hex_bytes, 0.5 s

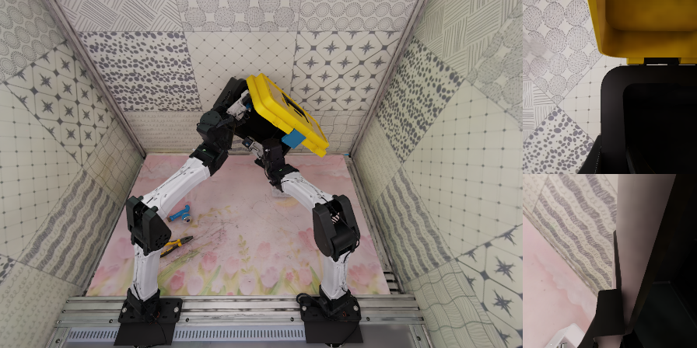R 13 634 663, -18 32 93, 62 -70 36, 17. L -97 400 667, 12 -29 95, 69 71 13, 19. Camera 884, 0 77 63, 100 0 0

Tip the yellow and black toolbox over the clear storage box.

8898977C17C184881BFFF8857538268568297BDFFF
